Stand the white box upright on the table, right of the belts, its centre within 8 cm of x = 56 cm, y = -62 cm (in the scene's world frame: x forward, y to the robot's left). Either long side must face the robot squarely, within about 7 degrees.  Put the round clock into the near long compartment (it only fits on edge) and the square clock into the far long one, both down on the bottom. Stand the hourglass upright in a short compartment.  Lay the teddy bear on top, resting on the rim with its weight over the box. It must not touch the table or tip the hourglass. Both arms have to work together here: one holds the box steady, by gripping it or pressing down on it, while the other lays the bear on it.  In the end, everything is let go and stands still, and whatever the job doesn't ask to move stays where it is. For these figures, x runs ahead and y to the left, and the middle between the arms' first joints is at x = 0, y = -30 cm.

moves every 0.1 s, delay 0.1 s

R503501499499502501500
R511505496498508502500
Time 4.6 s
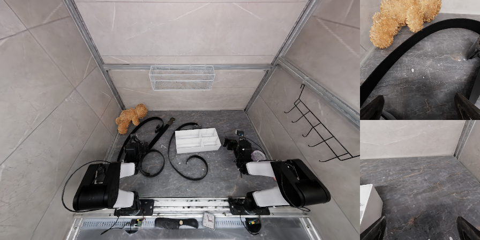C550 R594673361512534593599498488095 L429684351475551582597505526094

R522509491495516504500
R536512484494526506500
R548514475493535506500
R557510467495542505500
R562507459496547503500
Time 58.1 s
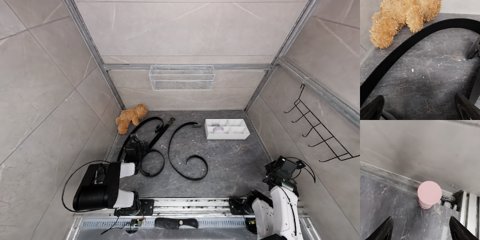C550 R646670301572563529537500407075 L429684351475551582597505526094

hold
hold
hold
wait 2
R510505498
R519510498
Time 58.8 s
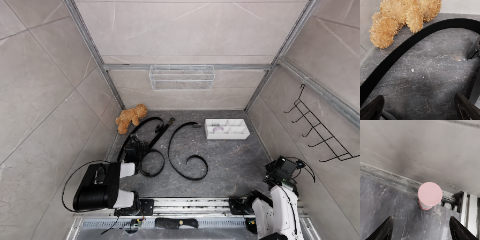C550 R647670301573562528536500407075 L429684351475551582597505526094

R517509500
R515506508502497500500
R515501512504495498500
R516501511504496498500
R512500510503496498500
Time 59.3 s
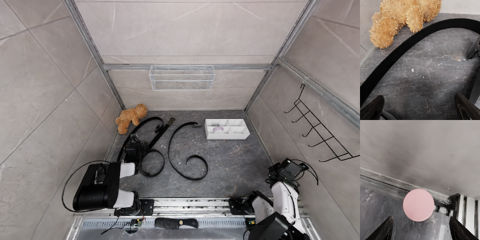C550 R653675298573564524533498406075 L429684351475551582597505526094

R510499511503496498500
R509497511504496498500
R509497510503497499500
R508499510503497499500
R508499510503497499500
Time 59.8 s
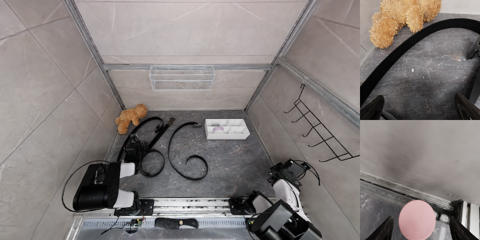C550 R657678300572565524534497406075 L429684351475551582597505526094

R510497510503498499500
R507496509503498499500
R505494508503498499500
R503491508504498498500
R503491507503498498500
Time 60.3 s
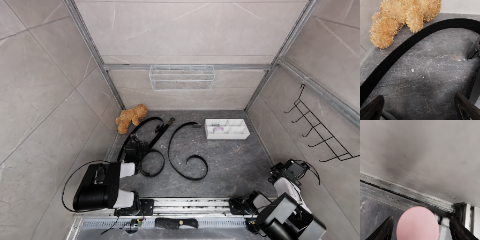C550 R659680301572565525534498406075 L429684351475551582597505526094

R502492507503498498500
R502493506503498499500
R502493506503498499500
R502494505
R502494504
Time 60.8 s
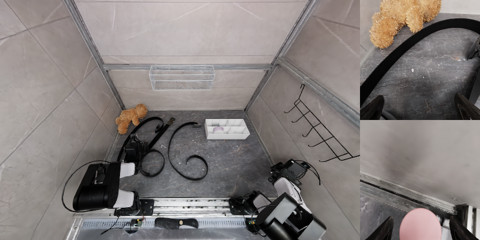C550 R659679302572565527536499407075 L429684351475551582597505526094

R502494502
R502495501
R501497500
hold
hold
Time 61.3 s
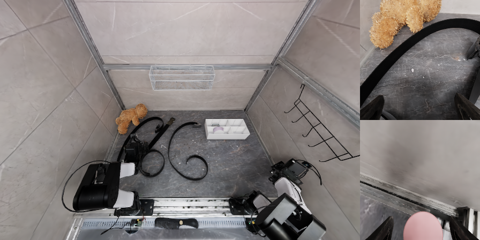C550 R660677303572563528536500407075 L429684351475551582597505526094

hold
R500501499499500500460
R500501499499500500460
R500501499499500500476
R500501499500500500491
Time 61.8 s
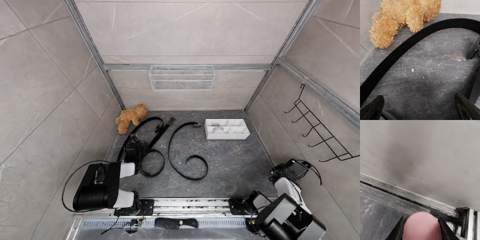C550 R660677303572563528536500407043 L429684351475551582597505526094

R500501499500500500491
R500501499500500500492
R490493502
R481484503
R472479509500498500490
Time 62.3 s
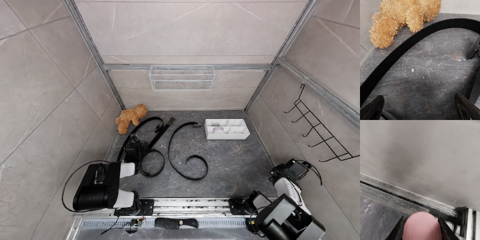C550 R659676303572563529537500407043 L429684351475551582597505526094

R467478514499497501490
R472489509497499503490
R475494511496497503490
R479494515496494503490
R479490522497491501490
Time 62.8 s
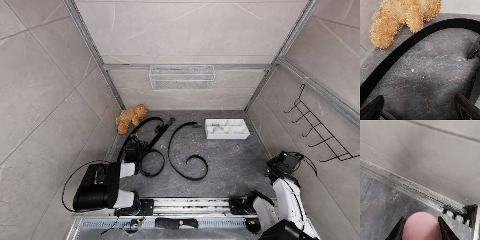C550 R648668311569562538547501412043 L429684351475551582597505526094

R479486529498488501490
R479487531498487501490
R480488531498487501490
R481488534498486500490
R482489537498485500490
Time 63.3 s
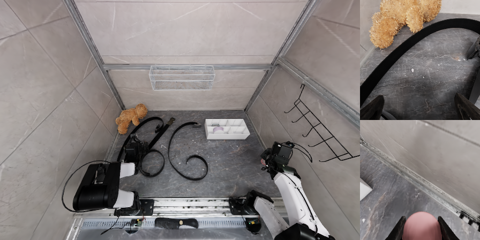C550 R639661324561562549562500422043 L429684351475551582597505526094

R483489539498484500490
R485488542499483500490
R486486546501482500490
R486485548502481500490
R486485550502480500490
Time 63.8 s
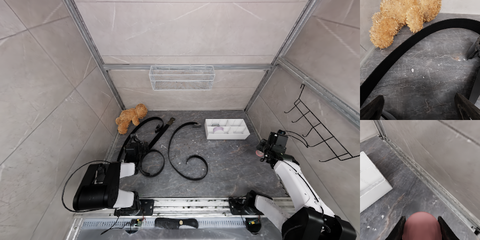C550 R635658338550565558576498435043 L429684351475551582597505526094

R485485551502480500490
R485485551502480500490
R484487552502480500490
R484488551502480500490
R484490551502480500490
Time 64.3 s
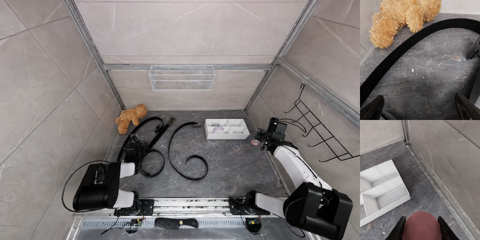C550 R632653356536565567588499453043 L429684351475551582597505526094

R483493551502480500490
R483495551502480500490
R483497552502481500490
R485498538502485500490
R485499537502486500490
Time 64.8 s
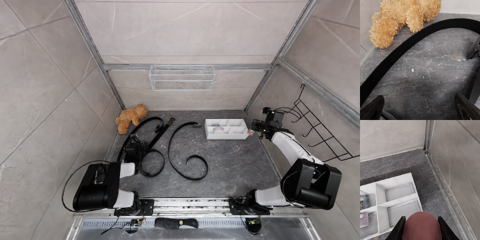C550 R629651375522565573596499472043 L429684351475551582597505526094

R485500539501485501490
R485501546501485501490
R485504537500487501490
R484507529499488501490
R485507525499489501490
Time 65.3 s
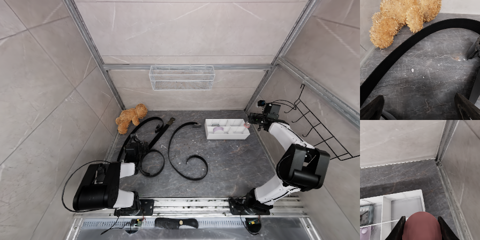C550 R627650389512563577599499485043 L429684351475551582597505526094

R486506525499489501490
R486507521499490502490
R486509516498491502490
R486509513497492502490
R487509512497493502490
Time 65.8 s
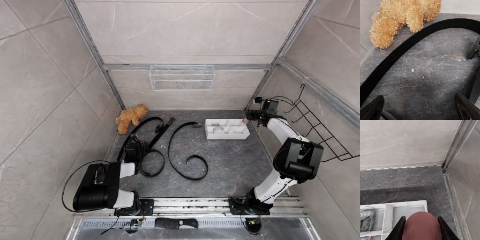C550 R625650397506562578600499494043 L429684351475551582597505526094

R487509512498494502490
R487511511498494502490
R487511511497494502490
R488510509497495502490
R489509506498496502490
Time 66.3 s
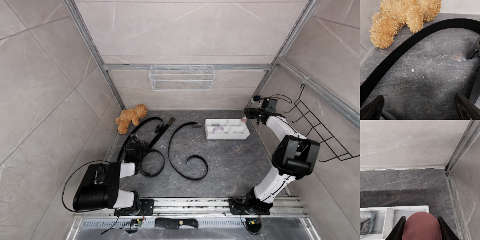C550 R625650401503562578600499498043 L429684351475551582597505526094

R489509503498496502490
R489509503498496502490
R490509503498497502490
R490509502498497502490
R491509502498497502490
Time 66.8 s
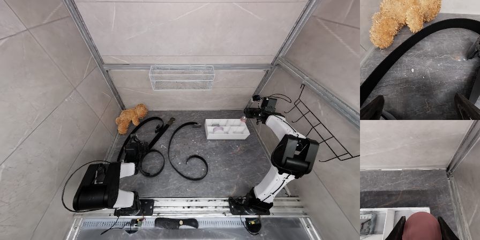C550 R624650401501562578600499499043 L429684351475551582597505526094

R494506501
R498503501
hold
hold
hold
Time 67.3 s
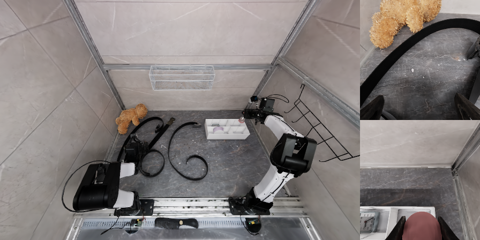C550 R622653402498564577600501502043 L429684351475551582597505526094

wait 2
R500510500
R501520500
R501530501
R500538500
R500540500
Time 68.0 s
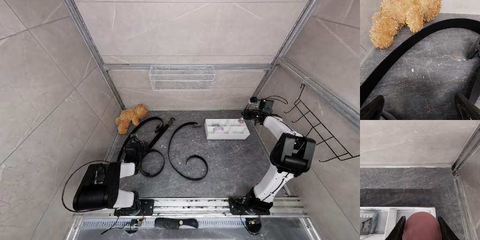C550 R622656402498564577600501502043 L429684351475551582597505526094

R500536500
R501522502
R501518502
R501516502503500499490
R500519500
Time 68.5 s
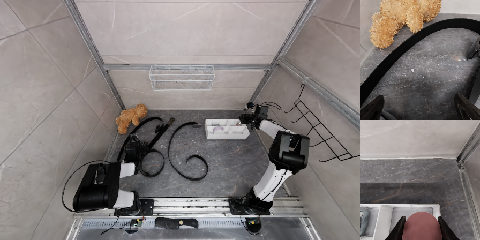C550 R622667402498565576600501502043 L429684351475551582597505526094

R500518499
R500517499
R500514499
R500515499
R499517497
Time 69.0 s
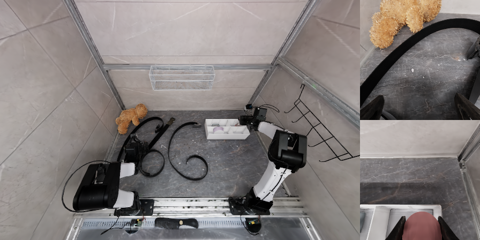C550 R622671402498564577600501502043 L429684351475551582597505526094

R499518497
R499518497
R499514498
R500511497
R499508497
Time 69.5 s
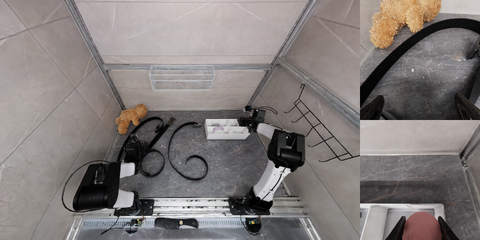C550 R622675402498564577600501502043 L429684351475551582597505526094

R499508497
R499508496
R499508496
R499507497
R500503499
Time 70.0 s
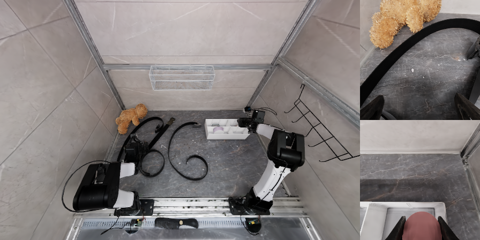C550 R622676402498564577600501502043 L429684351475551582597505526094

hold
hold
hold
hold
R500501499499500500520
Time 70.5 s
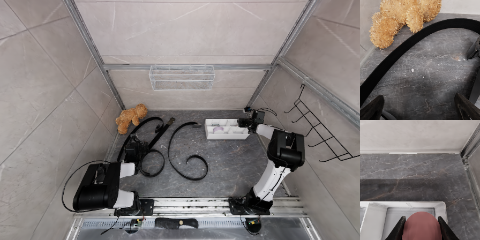C550 R622676402498563577600500502043 L429684351475551582597505526094

R500501499499500500520
R500501499499500500514
hold
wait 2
R500494487
R500487475
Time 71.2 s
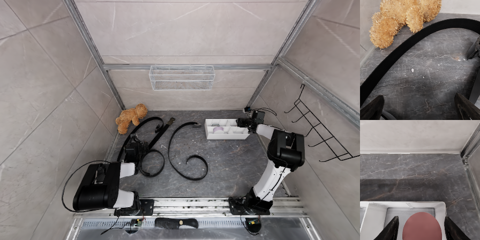C550 R622676402498563577600500502061 L429684351475551582597505526094

R501482466498500500500
R503470466498500500500
R512472474493501500500
R516484477486501501500
R517496479479500501500
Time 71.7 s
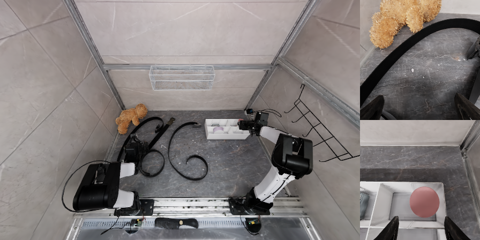C550 R622673392498568573600501503061 L429684351475551582597505526094

R516500479476500502500
R516509477473500502500
R516518471470500503500
R514524471472501502488
R511524473476501502488
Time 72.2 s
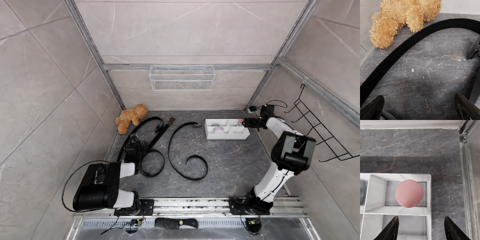C550 R628672390496583556600503503059 L429684351475551582597505526094

R507525478483501501493
R505522484488501500500
R506518489493501499500
R506512492495502499500
R506511493497502499500
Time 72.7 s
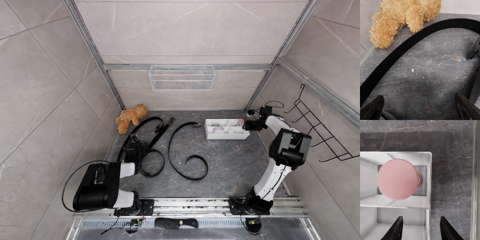C550 R628679386494590542600505504050 L429684351475551582597505526094

R506513494497502499500
R506514494497502499500
R506514496497502499500
R506514496498502499500
R506513496498502499500
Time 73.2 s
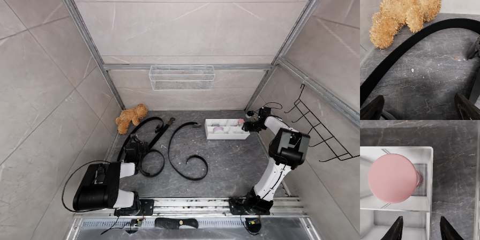C550 R629682385494591542600505504050 L429684351475551582597505526094

R506511495498502499500
R506507496498502499500
R506505495498502499500
R506505495498502499500
R505505495497502499500
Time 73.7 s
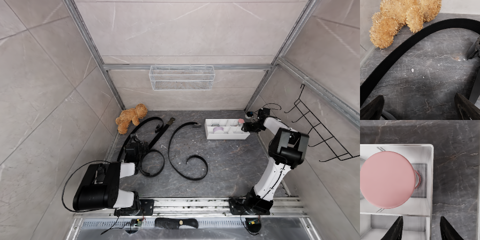C550 R629684386494591542600505504050 L429684351475551582597505526094

R505505494497502499500
R505505494497502499500
R504503495
R502502496
R500502496
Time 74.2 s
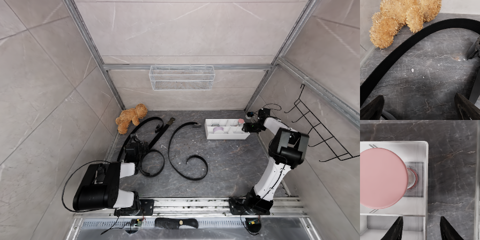C550 R630685385496591541600504502050 L429684351475551582597505526094

R499502497
R499501498
hold
hold
R499500500500500500460
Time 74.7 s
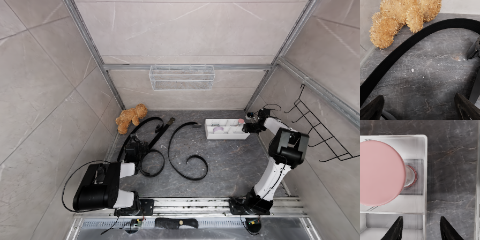C550 R630686384496592540600504502050 L429684351475551582597505526094

R500500501500500500460
R500500501500500500468
R500499501500500500489
R498499501
R498499501
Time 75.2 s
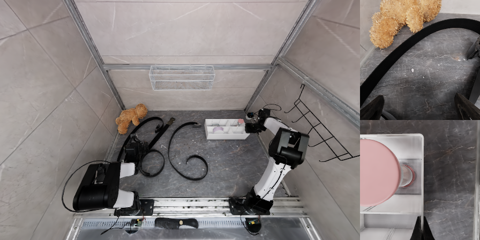C550 R631686384497592539600503502002 L429684351475551582597505526094

R498499501
R498499501
R498499501
R498499501
hold
L495498514502502498480
L489497528503503496480
L485494541505504494489
L491491534506505496500
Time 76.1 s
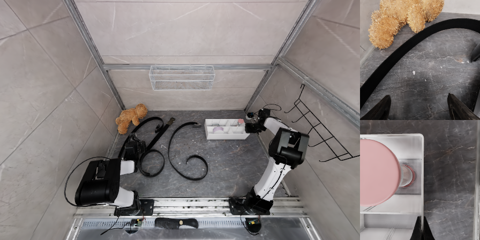C550 R631686384497592539600503502002 L426685355476552582596503526075

L493490534506507496500
L493492535506508496500
L488493543506508495500
L492493532505506496500
L494493532505507496500
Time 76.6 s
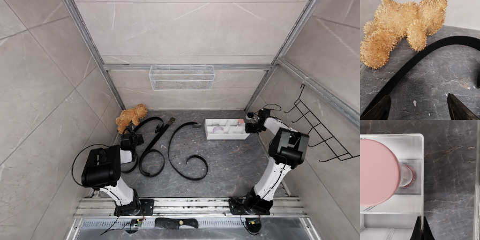C550 R631686384497592539600503502002 L420683369483548586597495522075

L493493534505507495500
L489495540505507494500
L491497530504506495500
L495500524503506495500
L497502520502505495500
